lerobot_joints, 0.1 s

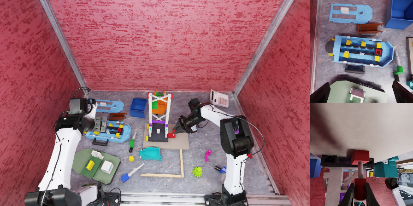R joints 15 120 86 -53 -48 93, 351 -80 85, -17 72 -67, -97 -23 -1, 17. L joints 8 69 69 -58 4 6, 298 334 229, 53 0 -85, 1 -100 0, 97. Camera -122 37 898, 65 1 -76, 2 -100 1
{"right_j1.pos": 15.0, "right_j2.pos": 119.8, "right_j3.pos": 86.0, "right_j4.pos": -53.2, "right_j5.pos": -48.4, "right_j6.pos": 93.1, "right_grip.pos": 18, "left_j1.pos": 7.6, "left_j2.pos": 69.3, "left_j3.pos": 68.5, "left_j4.pos": -57.5, "left_j5.pos": 4.0, "left_j6.pos": 6.4, "left_grip.pos": 100}

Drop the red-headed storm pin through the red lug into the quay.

{"right_j1.pos": 15.1, "right_j2.pos": 121.5, "right_j3.pos": 85.2, "right_j4.pos": -51.2, "right_j5.pos": -49.0, "right_j6.pos": 92.9, "right_grip.pos": 0, "left_j1.pos": 7.6, "left_j2.pos": 69.3, "left_j3.pos": 68.5, "left_j4.pos": -57.5, "left_j5.pos": 4.0, "left_j6.pos": 6.4, "left_grip.pos": 100}
